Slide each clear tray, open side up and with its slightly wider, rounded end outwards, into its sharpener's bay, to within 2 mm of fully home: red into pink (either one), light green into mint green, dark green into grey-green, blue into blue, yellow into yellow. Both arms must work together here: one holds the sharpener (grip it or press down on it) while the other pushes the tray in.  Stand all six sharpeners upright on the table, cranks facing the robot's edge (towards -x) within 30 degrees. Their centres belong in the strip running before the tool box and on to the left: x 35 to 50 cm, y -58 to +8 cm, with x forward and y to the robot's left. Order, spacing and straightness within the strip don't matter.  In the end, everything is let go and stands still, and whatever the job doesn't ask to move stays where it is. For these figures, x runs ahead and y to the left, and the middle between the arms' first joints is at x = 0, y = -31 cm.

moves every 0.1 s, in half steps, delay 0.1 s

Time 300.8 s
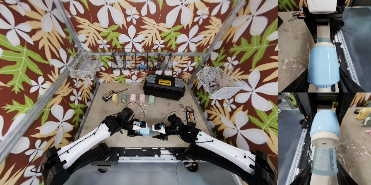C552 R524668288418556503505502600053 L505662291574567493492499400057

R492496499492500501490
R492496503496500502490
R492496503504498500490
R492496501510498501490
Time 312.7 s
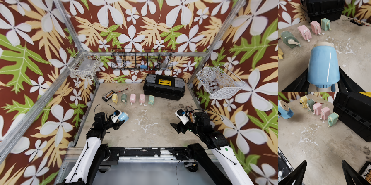C552 R567658309454567558578501562085 L464673320561550561572497430057

R535484516494530496500 L428518553510470501490
R533484514494532494500 L424516557510466501490
R531484516496532494500 L422516557510466503490
R527486514496528494500 L422516557510464503490
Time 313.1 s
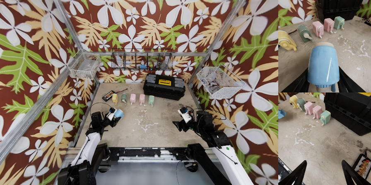C552 R571657311462569562586501552085 L453678328551551569582495443057

R523488512496526496500 L418512558512462505490
R519488509498520496500 L414514558510458505490
R514486507498514496500 L412512560510456505490
R510488507500510498500 L414508556510456505490
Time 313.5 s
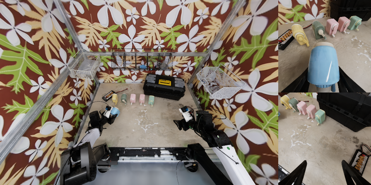C552 R573657311467570563589501545085 L444681334541551576589495455057

R508486505500506498500 L412504560512450507490
R506488504 L412496560514448507490
R506488504 L424488551514456507490
R506488504 L429482547514452507490
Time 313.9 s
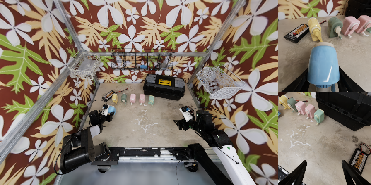C552 R573657311469571563590501544085 L434687341525552582596495474057

R504494504 L435480544515448509490
L443482534514454507490
L454484525508462507490
L457482519502466504490
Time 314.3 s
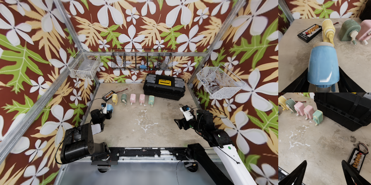C552 R574656312470571564591500542085 L427687345506551586600498494057

L467492518492474505490
L473502516484480505490
L477508508482486503490
L482518501482488503490
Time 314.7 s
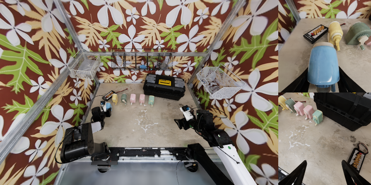C552 R574656312470571564591500542085 L425686349500555584600499500057

L484524497480490501490
L488528499480492501490
L486520501486492501490
L488516501490492503490
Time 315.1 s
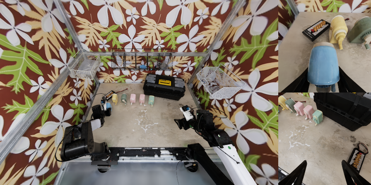C552 R574656312470571564591500542085 L424688349499562578600499502057

L488512499494492504490
L488510499496492504490
L488510497496492504490
L488510497496492502490
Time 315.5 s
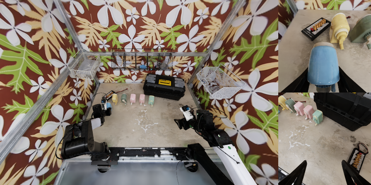C552 R574656312470571564591500542085 L424689350499564577600499502057

L488510495496492502490
L488510495496494502490
L490508495498494502490
L492508495498494502490
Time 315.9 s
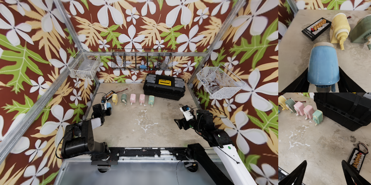C552 R574656312470571564591500542085 L424689350498564577600499503057

L492508493
L494508494
L498508494
L498508494
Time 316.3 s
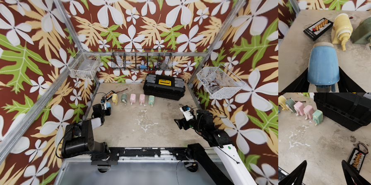C552 R574656312470571564591500542085 L423689350496564577600500505057

L500508494
L501508492
L501508492
L500508494
L500508494
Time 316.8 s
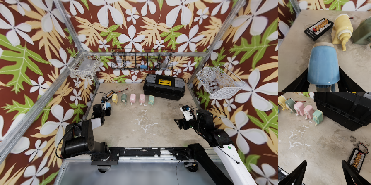C552 R574656312470571564591500542085 L423689350496563577600500505057

L500508494
L500508494
L500508494496502500533
L500508494496502500533
L502506494496502500528
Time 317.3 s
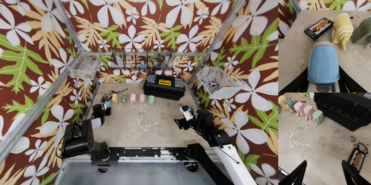C552 R574656312470571564591500542085 L423690349496565576600500506074

L504488506
L503478514508502501500
L501478516510502501500
L501478516510502501500
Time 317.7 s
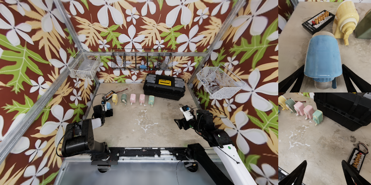C552 R574656312470571564591500542085 L423693347496568573600500506088

L499478516510502501500
L499480514508502501500
L501470512506502498500
L501460510506502498500
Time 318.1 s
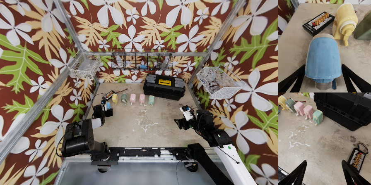C552 R574656312470571564591500542085 L423692348496566575600500506088

L502436506
L504424498
L505416492494500498500
L505420486490500497500
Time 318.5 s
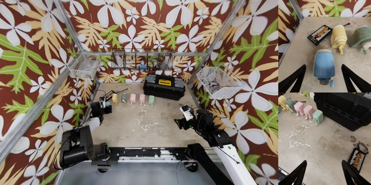C552 R574656312470571564591500542085 L422678352495560580600502505088

L507454480484500495500
L506482476480498493500
L518506469478500492500
L530510466482502495500
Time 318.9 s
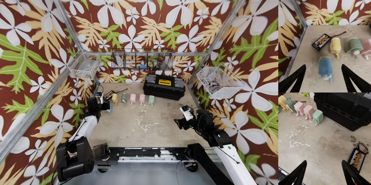C552 R574656312470571564591500542085 L422665352495560580600502505088

L553498460486504495500
L565488454488504497500
L564490452488502497500
L560494448484502497500
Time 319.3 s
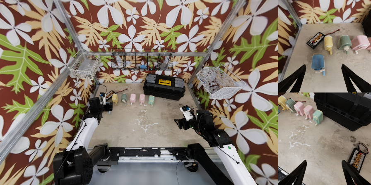C552 R574656312470571564591500542085 L432662347501562579600502498088

L558498446482502497500
L560496446480504499500
L562488446482504499500
L562486446484502501500
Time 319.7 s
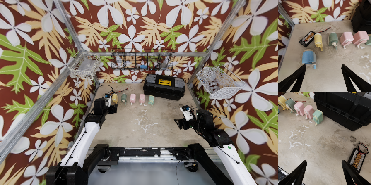C552 R574656312470571564591500542085 L444658341507565576600501490088

L558490446484502501500
L531500460484496501500
L520500465486494503500
L520500469486492503500
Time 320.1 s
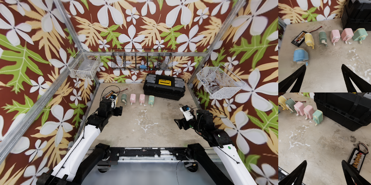C552 R574656312470571564591500542085 L455654335513567573599500483088

L526498468490494503500
L522494471492494501500
L512498477492492501500
L505498482492492503500
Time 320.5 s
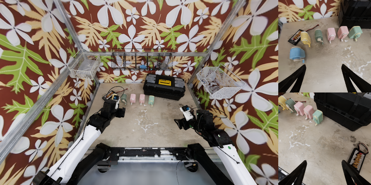C552 R574656312470571564591500542085 L461653330514569571598500481088

L503500484494492504500
L503502486494492504500
L503504486494492504500
L503500488494492504500
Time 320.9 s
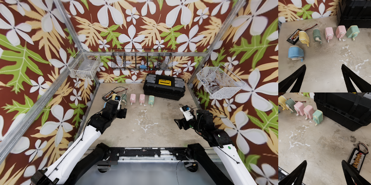C552 R574656312470571564591500542085 L464652329514570570598500480088

L501500490496492504500
L496504494496492504500
L492508495494492504500
L490508497494492504500
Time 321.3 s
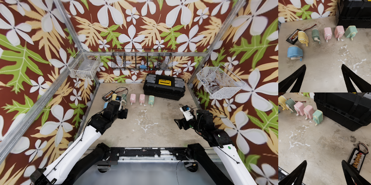C552 R574656312470571564591500542085 L466651328514570570598499480088

L490508497496494504500
L490508497496494504500
L490508497496494504500
L492508497496494504500
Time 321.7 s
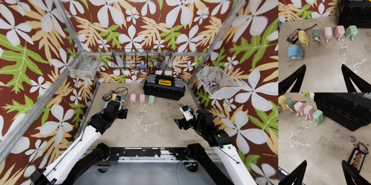C552 R574656312470571564591500542085 L465651327513571570598500482088

L494506500
hold
hold
hold
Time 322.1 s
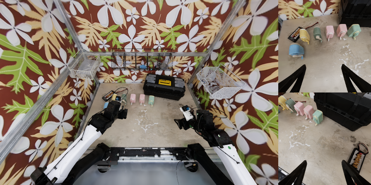C552 R574656312470571564591500542085 L464652327511572569599501484088

hold
hold
hold
hold
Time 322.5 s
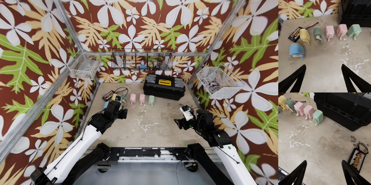C552 R574656312470571564591500542085 L464652327511572569599501484088

hold
hold
hold
hold
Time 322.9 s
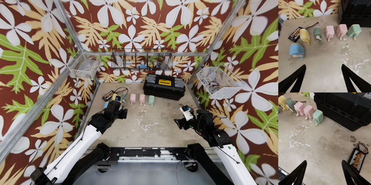C552 R574656312470571564591500542085 L464652327511572569599501484088

hold
hold
hold
hold
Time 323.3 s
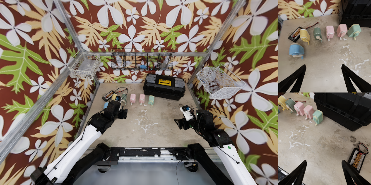C552 R574656312470571564591500542085 L464652327511572569599501484088

done
